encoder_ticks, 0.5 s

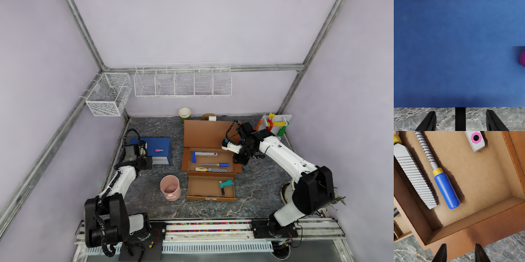R joints 22 92 77 -63 -10 -37, 295 -153 141, 12 24 -96, 87 -50 -2, 28. L joints 9 75 40 -20 5 8, 325 336 86, 58 -1 -82, -1 -100 0, 50. Camera -115 52 888, 63 0 -77, -1 -100 -1
2300,3094,2923,1326,1934,1623,28,2151,2897,2505,1816,2102,2143,50

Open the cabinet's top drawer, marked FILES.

2449,3247,3110,1172,1985,1574,27,2151,2898,2506,1818,2102,2141,50
